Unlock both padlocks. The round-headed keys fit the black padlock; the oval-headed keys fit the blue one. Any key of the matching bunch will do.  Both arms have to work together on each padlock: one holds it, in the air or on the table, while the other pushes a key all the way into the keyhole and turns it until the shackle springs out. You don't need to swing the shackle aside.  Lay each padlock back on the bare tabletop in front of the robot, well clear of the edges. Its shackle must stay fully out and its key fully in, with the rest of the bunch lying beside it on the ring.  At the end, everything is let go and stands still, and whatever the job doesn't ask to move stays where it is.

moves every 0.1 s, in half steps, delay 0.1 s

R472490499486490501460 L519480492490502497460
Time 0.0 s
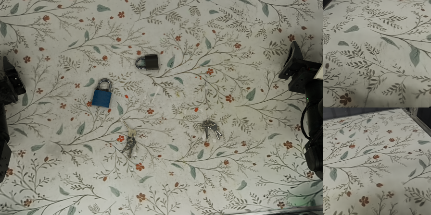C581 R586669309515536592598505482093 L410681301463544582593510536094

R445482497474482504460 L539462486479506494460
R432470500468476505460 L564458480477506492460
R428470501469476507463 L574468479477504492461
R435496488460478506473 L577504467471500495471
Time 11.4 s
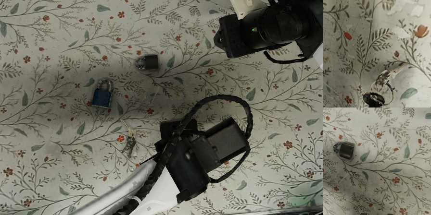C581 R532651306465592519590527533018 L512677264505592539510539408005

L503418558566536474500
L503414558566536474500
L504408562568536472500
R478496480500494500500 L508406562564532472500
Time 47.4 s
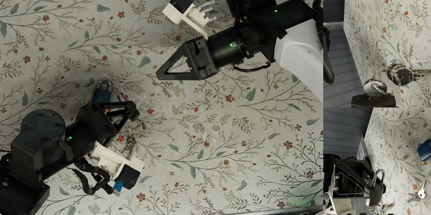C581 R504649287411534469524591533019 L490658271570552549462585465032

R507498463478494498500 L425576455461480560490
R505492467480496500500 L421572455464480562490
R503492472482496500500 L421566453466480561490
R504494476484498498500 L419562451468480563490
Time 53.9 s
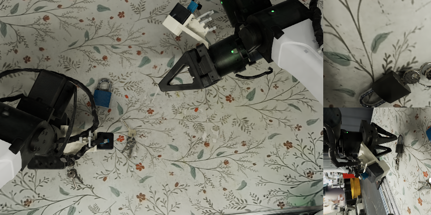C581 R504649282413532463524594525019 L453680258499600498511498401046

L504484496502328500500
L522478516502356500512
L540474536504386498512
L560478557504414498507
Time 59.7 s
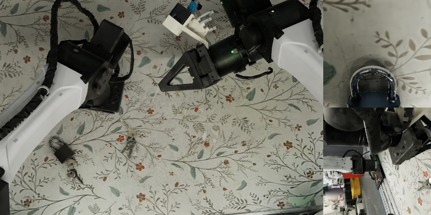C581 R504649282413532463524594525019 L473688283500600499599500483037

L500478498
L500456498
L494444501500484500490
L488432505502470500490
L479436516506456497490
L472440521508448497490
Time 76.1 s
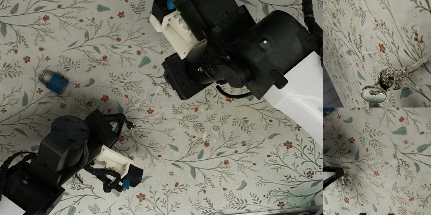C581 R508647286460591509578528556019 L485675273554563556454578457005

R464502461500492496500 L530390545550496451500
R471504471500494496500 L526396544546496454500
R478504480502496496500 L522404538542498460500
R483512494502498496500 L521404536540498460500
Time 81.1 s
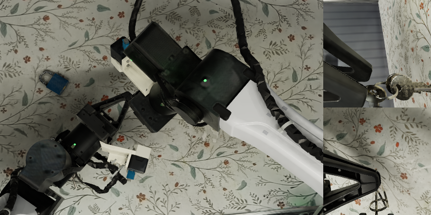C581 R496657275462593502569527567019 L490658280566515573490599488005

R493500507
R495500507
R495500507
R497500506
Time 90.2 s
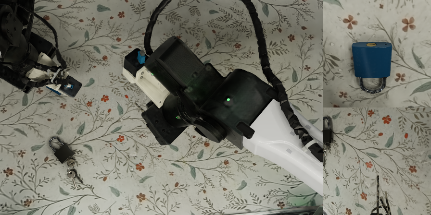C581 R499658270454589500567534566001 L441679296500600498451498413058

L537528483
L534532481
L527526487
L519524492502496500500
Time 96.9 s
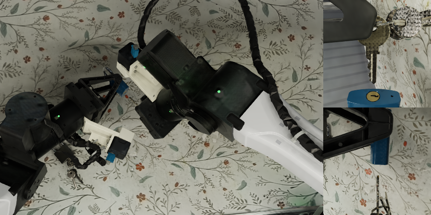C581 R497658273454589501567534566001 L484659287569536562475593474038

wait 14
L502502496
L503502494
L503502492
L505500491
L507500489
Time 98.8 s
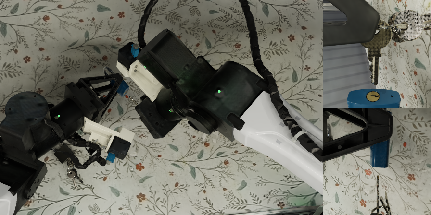C581 R496658273454589501567534566001 L485658287570536562475593474037

L507500487
L503500488
L501500490500494502490
L501502488500494502490
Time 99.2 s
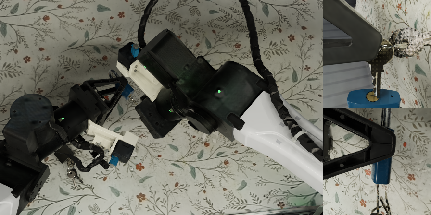C581 R496658273454589501567534566001 L487658285571536561475593474037

L501506486500494502490
L501506486
L499506486
L499506486
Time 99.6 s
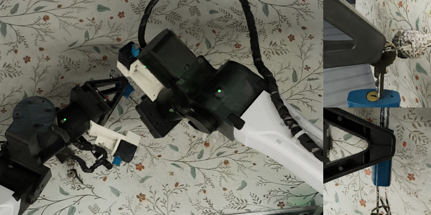C581 R497658273454589501567534566001 L487658285569536563474593474037

L499506486
L499506486
L501506488
L501504494
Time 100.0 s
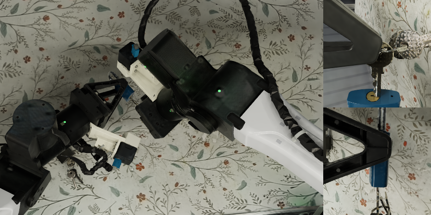C581 R497658273454589500567534566001 L487658284569536563474593474037

hold
L494502503
L494502503
L494502503
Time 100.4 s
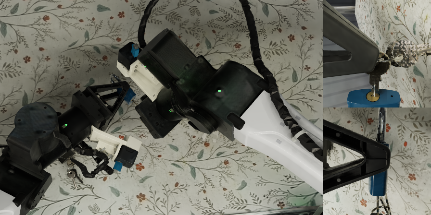C581 R496658273454589500567534566001 L488658283570536562474593474037

L496502502
hold
R495500507
R489500513498502500500
R489500511
R485502513 L498504500
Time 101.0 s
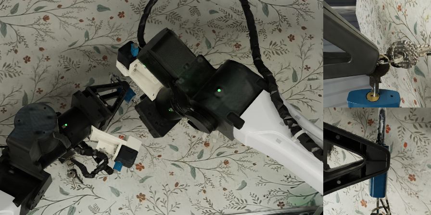C581 R496657274454589501567534566001 L487658283570535563475594475037

R487504511 L498506500
R485504511 L500506498
R485504511496502500500 L500506498
R485504513 L502506498
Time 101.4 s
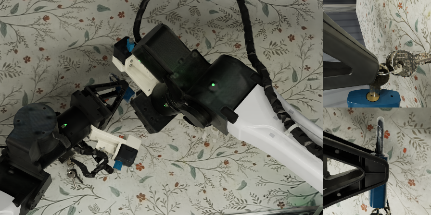C581 R494658276454589501567534565001 L487658284569535563475593475037

R485502513494502503500 L502504498
R489502509 L502504496
R491502507 L504504496
R493502507 L504504496
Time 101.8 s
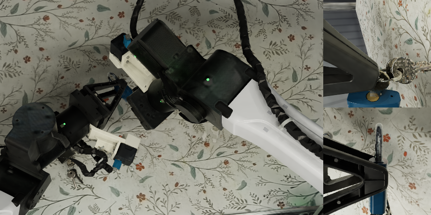C581 R493658276454589500568535565001 L486658284568536564475593475037

R493502507 L504504496
R493502507 L504504496
R493502507 L504502496
R495500507 L504500498
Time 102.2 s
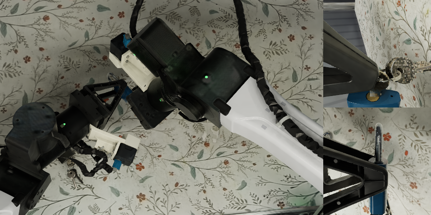C581 R493658276454589498568536564001 L486658284568536564474593474037

R495500507 L504500498
R495498507 L506498497
R495498507 L506498497
R495498507 L504498498
R495498507 L506498497
R495498507 L506498497
R497498506 L504498498
R497498506 L504498498
R497498506 L504498498
R497498506 L504498498
R497498506 L504498498
R497498506 L504498500
R497498506 L504498498
R497498506 L504498498
R497498506 L504498498
R497498506 L504496500
R496498504493500513500 L504498498
R498498504482500524500 L504498498
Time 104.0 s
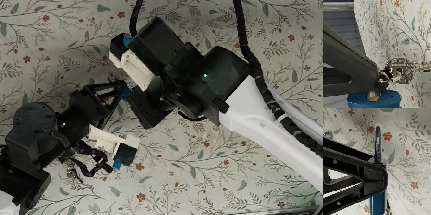C581 R493658276454589497568537563001 L486659284568537564474593474037

R498500504473498535500 L504498498
R498502502469498539500 L502502498
R500504500469498539500 L502502496
R500504500469498539500 L504502496
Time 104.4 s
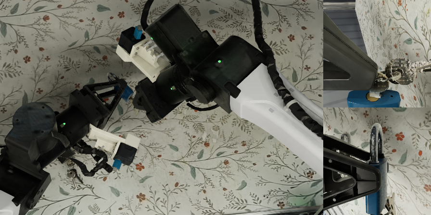C581 R493658276441579486561556556001 L486658284568536564475593475037

R500506500468496539500 L502504496
R502506498468496539500 L502504496
R502506498466498539500 L504504496
R504506496466498539500 L504504496
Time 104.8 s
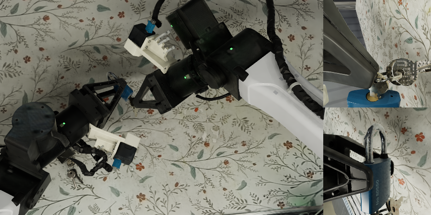C581 R493658277427562473548576545001 L486658284568535564475593475037

R506506495465498537500 L503504494
R506506495463498538500 L503502494
R507506493463498538500 L503502494
R507506493461498538500 L505502493
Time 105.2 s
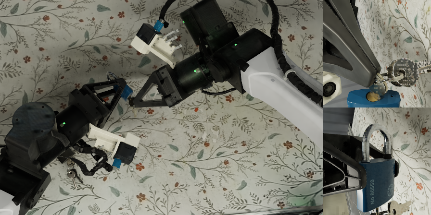C581 R492658277415538463528591529001 L486658285567536565474593475037

R507506493472498525500 L505502493
R507504493481500514500 L505502493
R509504493488500503500 L505500493
R509504491492500501500 L507500491
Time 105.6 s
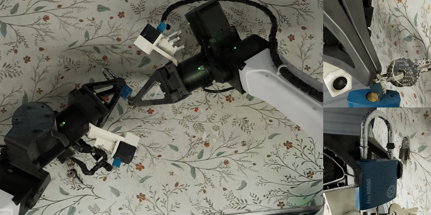C581 R492658277412525459518596521001 L486658285567536565474593475037

R509506491492500499500 L507502491
R509506491492500499500 L507502491496504498490
R511506491492500499500 L507502489496504500490
R511508489492500497500 L509504489494504501490
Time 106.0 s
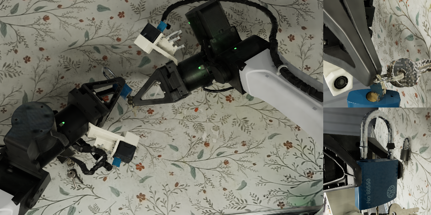C581 R492658277412524460517596520001 L486658285567535565475594476037

R511508489492500497500 L509504489494504501490
R511508489492500497500 L509504489494504501490
R511508489492500497500 L509504489494504501490
R511508489492500497500 L509504489494504501490
R511508489492500497500 L509504489494504501490
R511508489492500497500 L509504489494504501490
R511508489492500497520 L509504489494504501490
R511508489492500497520 L507504489494504501490
R511510487490500497513 L505504491494504501490
R510512479487498493500
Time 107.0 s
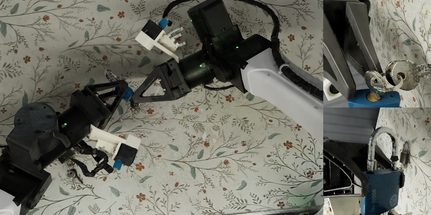C581 R492657279411523461516596522019 L487659284568536563474593474037

R510510479487498493500
R508510479487498493500 L500494500
R529494491489498495500 L500490504
R550478499489498495500 L490484517508492499490
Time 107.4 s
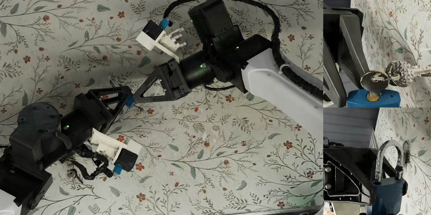C581 R493658278411524461516596522019 L488661281571539558472592471037

R568464516489498495500 L486496523499488510490
R572454521492496499500 L488510523488488523490
R576468519488504499500 L490522521481488532490
R577482511482510498500 L489536515477490536490
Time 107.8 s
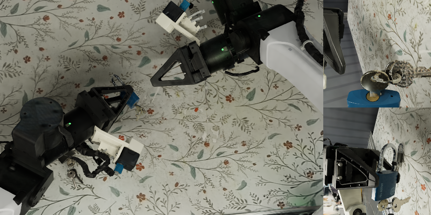C581 R502653287410526464518595525019 L489659282570543557470590469037

R565486504480514500500 L484552505475490536490
R558486517484516501500 L480566502471490537490
R557486525486518501500 L480570502471490539490
R559486531486520503500 L482566504471492539490
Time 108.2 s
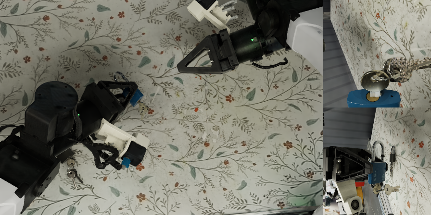C581 R514653293408526472521596520019 L490661283564557552459582461037

R540486516488514503500 L484564505470492541490
R518484498488506503500 L484566505466492545490
R499486484488498503500 L484570505464492550490
R490486479488496503500 L482574504461494552490
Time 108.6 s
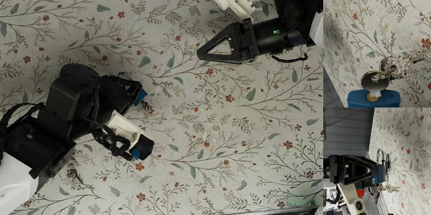C581 R522653299405526481523596518019 L493666285553574542447568449037

R490484481488496503500 L478574502459494554490
R490484481488496505500 L476574500459494556490
R490486483490496505500 L474572498459496558490
R493486489494498505500 L474570496457496558490
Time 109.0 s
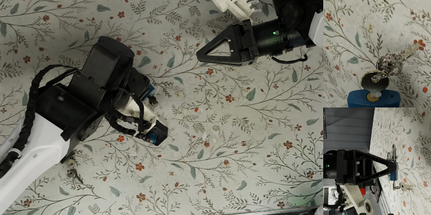C581 R521652297406526480523596516019 L495671288540586531437550440037

R496490496 L470568497455498558490
R498494500 L465566493455498558490
R500494500 L457566492453498561490
L451564489452498563490
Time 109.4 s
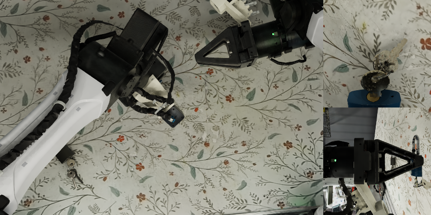C581 R520651296405524478521597514019 L499675293523596516430528434037

L439560492461500552490
L431556488470500541490
L426548483477500532490
L429540491481500528490
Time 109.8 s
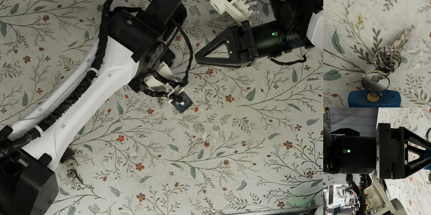C581 R520651296405523478521597514019 L498680297509599504428510432037

L436538500486500523490
L442538501488502523490
L446540499488502523490
L450540499488502521490
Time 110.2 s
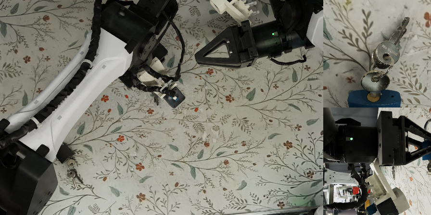C581 R520651296405523478521597513019 L495681299508600504428509431037

L448540499486502521490
L447540497486502521490
L451538493486502521490
L454536484486502521490
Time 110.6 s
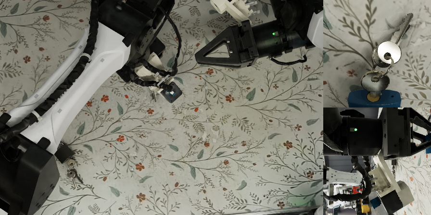C581 R520651296405523479521597514019 L494682302508600504428508432037

L456534480486500521490
L458534480486500519490
L458534482486500519490
L458534482488500519490
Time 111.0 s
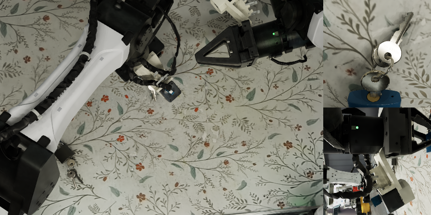C581 R520651296405523479521597514019 L493682302507600503427507432037

L462530483488500519490
L471520487491500513490
L483512488493502509490
L493502493
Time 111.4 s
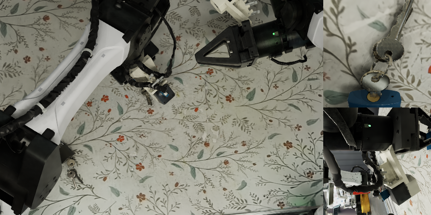C581 R520651296405523479521597514019 L489686300500600499427499432037

L498500496
hold
hold
hold
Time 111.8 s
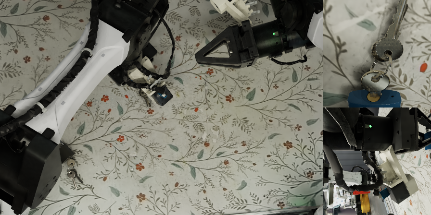C581 R520651296405523479521597514019 L488686300498600497427497432037

hold
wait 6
L496504504
L491508511
L486512517
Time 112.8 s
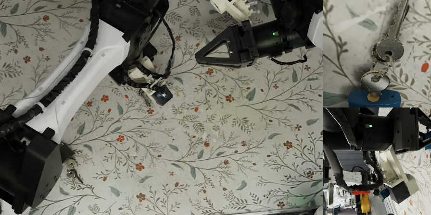C581 R520651296405523479521597514019 L488686300498600498426497432037

L482514522
L480514522
L484514522
L492510517
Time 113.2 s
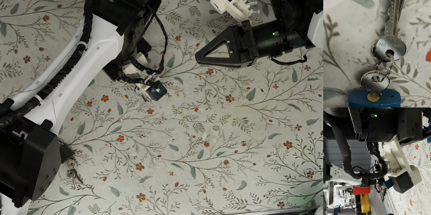C581 R520651296405523479521597514019 L485688302498600497427496432037

L499506512
L503504508504500498516
L503504506504500498516
L503504506502500498515
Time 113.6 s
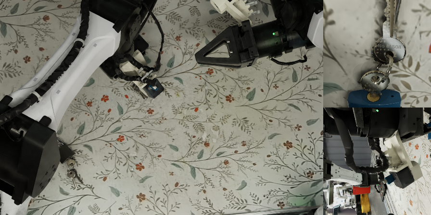C581 R520651296405523479521597514019 L484688304498600497427497432044

L500504502
L500504498
L500504498
L500486498
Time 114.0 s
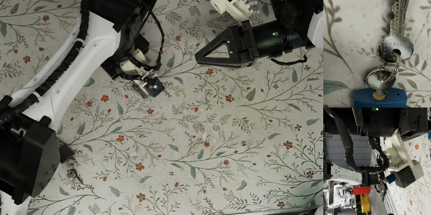C581 R520651296405523479521597513019 L484688305499600498427498432052

L500470496
L498450496
L500438496
L497430492
